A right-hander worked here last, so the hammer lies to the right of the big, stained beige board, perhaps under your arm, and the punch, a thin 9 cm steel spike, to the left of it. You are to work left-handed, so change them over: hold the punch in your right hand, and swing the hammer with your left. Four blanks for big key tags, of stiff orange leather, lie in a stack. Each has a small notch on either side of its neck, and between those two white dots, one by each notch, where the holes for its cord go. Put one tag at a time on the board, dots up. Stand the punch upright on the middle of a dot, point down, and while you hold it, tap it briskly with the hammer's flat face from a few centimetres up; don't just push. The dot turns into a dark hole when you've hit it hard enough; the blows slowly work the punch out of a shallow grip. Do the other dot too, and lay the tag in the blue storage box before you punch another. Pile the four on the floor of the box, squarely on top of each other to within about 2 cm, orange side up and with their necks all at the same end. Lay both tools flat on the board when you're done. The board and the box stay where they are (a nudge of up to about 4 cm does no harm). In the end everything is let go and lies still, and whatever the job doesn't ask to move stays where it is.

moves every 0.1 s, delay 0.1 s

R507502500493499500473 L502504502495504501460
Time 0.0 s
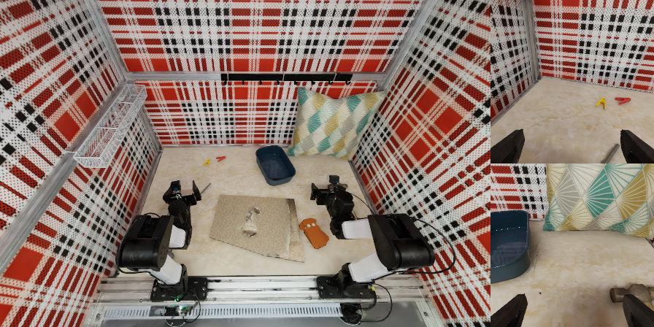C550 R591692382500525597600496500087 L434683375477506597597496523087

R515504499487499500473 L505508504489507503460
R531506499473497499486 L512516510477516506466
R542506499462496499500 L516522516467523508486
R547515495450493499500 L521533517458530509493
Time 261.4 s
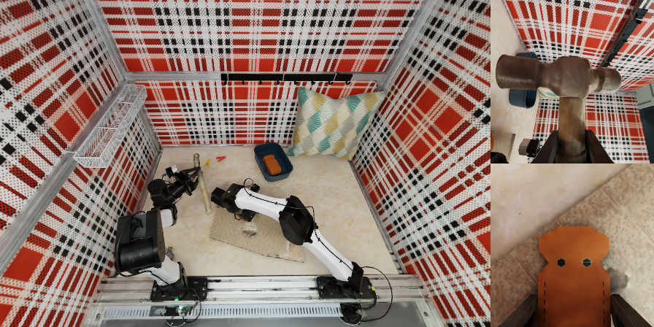C550 R505715363534586538577498436064 L453664381563499578493400505021

R515445505500497500506
R518433522501488503500
R522424537502480505500
R524423554503470506500
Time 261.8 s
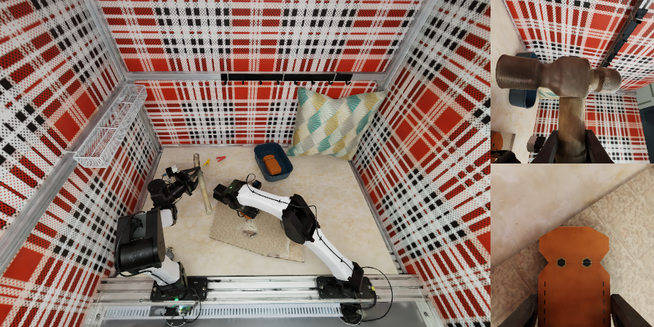C550 R511706366535586537581492442064 L453664381563499578493400505021

R523430564504463506500
R519446567504459505500
R515457565505458505500
R510466562506461506500
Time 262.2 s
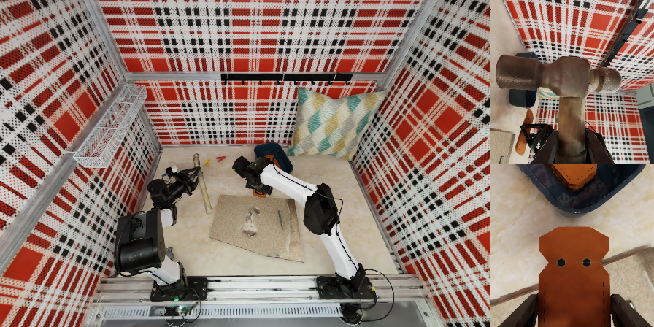C550 R524694385522588542595491470064 L453664381563499578493400505021

R507469561509465507500
R506470560511469508500
R506472560513471508500
R507476560513473508500
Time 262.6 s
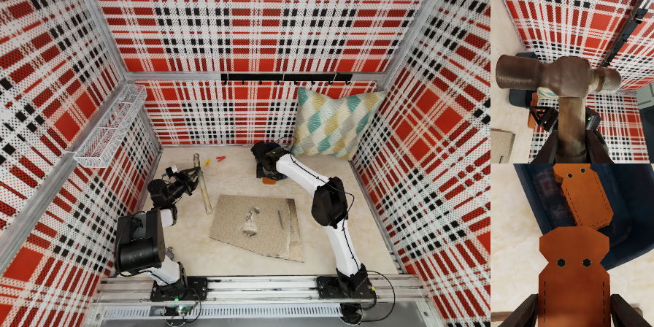C550 R532694401508589546600492497064 L453664381563499578493400505021

R507479562514474508500
R506483564514474508500
R506486565514475508500
R501484554513478507500
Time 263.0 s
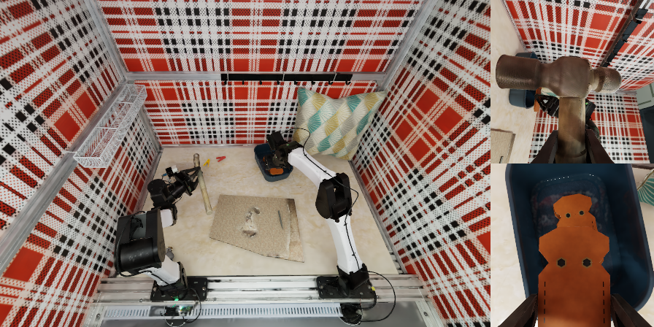C550 R541696418496587549599496516064 L453664381563499578493400505021

R497479543513481507500
R490475528511486506500
R485472519511490506500
R483473514510493506500
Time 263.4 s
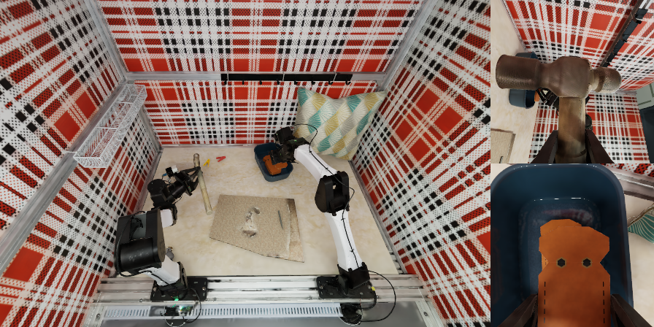C550 R545697426489585551596496527064 L453664381563499578493400505021

R486476510509495506500
R487476511509496506500
R487476511509497506500
R489477510508498505500
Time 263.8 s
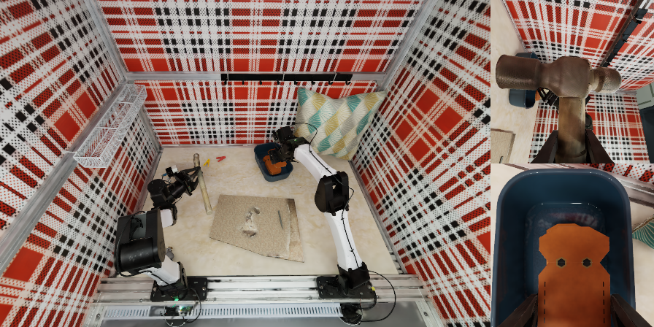C550 R543696427486585551595497530064 L453664381563499578493400505021

R492479508507499504500
R494481506506499503500
R496482504505500502500
R498485503504500501500
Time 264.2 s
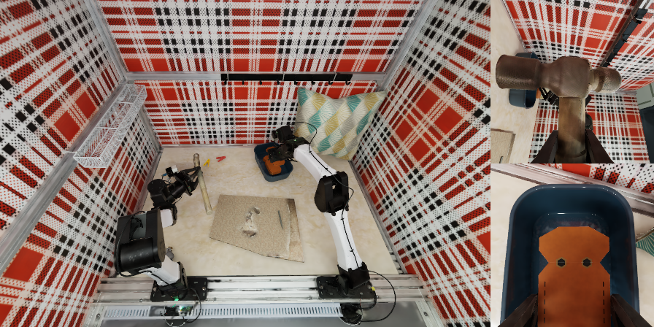C550 R541695429483582554595499531064 L453664381563499578493400505021

R500486501
R501488500
R502491500
R501495500
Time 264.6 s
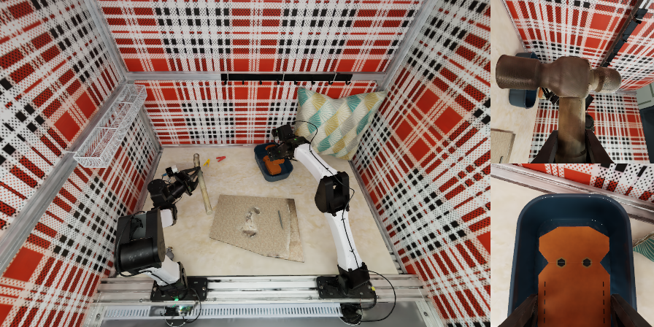C550 R541691429482580557595499531064 L453664381563499578493400505021

R501502500
R501506499
R501506499
R501506499
R501505499
R501505499
R501505499
R501505499
R501505499
R500509500 L506503498501503504490
R500512501 L512505495503507508490
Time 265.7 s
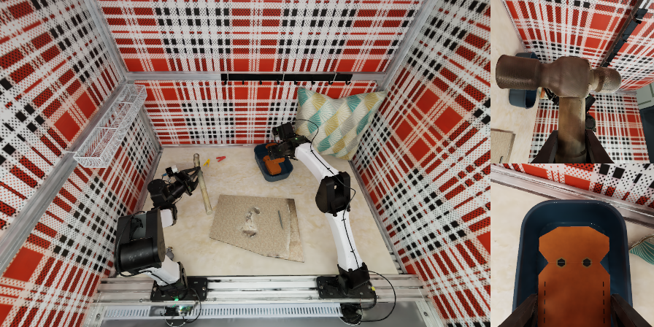C550 R541690429482580557595499531064 L453664381563499578494400504021

R499521504498500500500 L526511489507514517490
R498528507498500500500 L538518483510520525490
R498535509497500499500 L550523478511526531490
R498544509495500499500 L554528474512528534490
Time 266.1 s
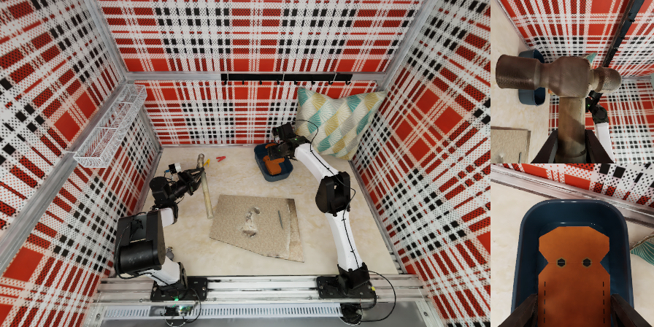C550 R541692430482580557595499531064 L461665379572505569514401493021

R499546506494500498500 L553531473512529535490
R500541504495500499500 L551536471511529535490
R500532503496500499500 L549540469509529536490
R500528504496500499500 L548541467509528536490
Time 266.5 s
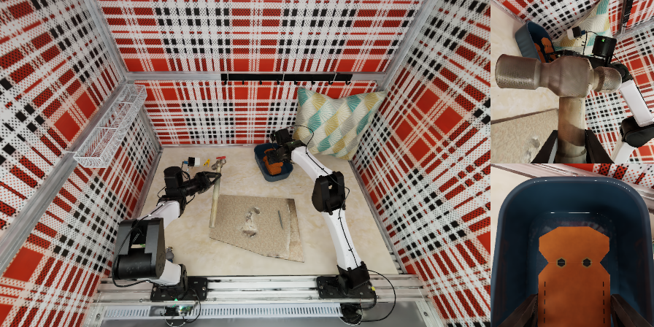C550 R540702431483583553595499531064 L478669375583523551543415469021

R500529503496500499500 L545541465508527537490
R500530502495500499500 L543541465508527537490
R501528499495500499500 L541542466508527537490
R501526499495500499500 L539544468507526537490
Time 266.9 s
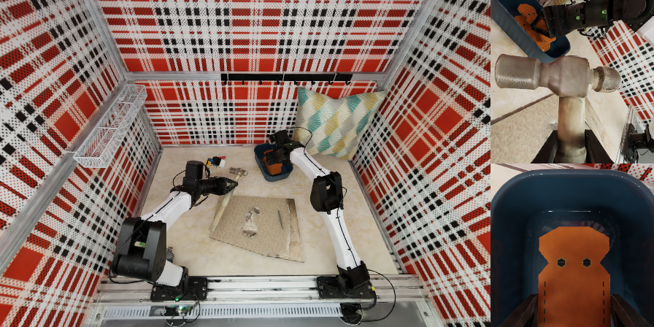C550 R540705432484584552595499531064 L494674368581546536558442442021

R502523499496500499500 L534551469505524536490
R502522499496500499500 L529554471503521534490
R502520499496500499500 L522556473502518531490
R501520499496500499500 L518556477502516528490
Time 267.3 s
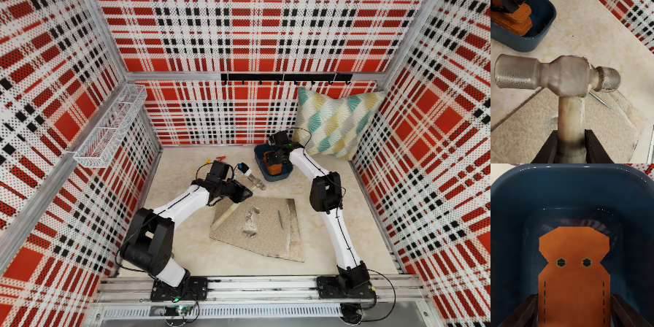C550 R540706432484584552595499531064 L508684362570567525557470423021

R501520499496500499500 L514556480501514525490
R502519499496500500500 L513556482501513523490
R502517497496500500500 L509547484499510518490
R502510498 L505538486498508514490
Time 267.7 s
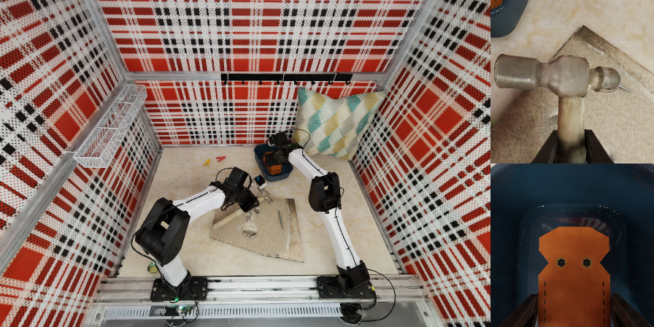C550 R540711431484585550595499531064 L515697358557579521550487414021

R501503499 L501525490497505509490
L499517492497502505490
L499513491495501504490
L499513489494501503490
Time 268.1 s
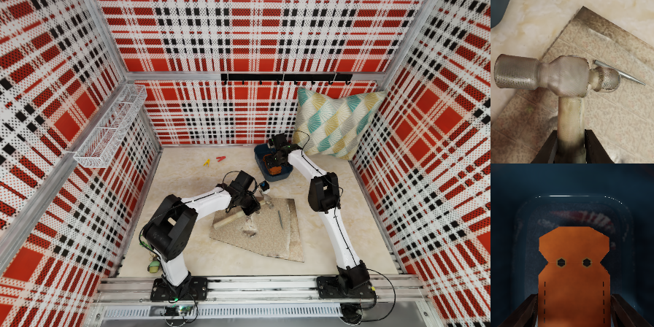C550 R540712431484586549595499532064 L515700359553581523549493413021

L499514487493502503490
L500513487493502502490
L499513488493502502490
L499511489493501502490
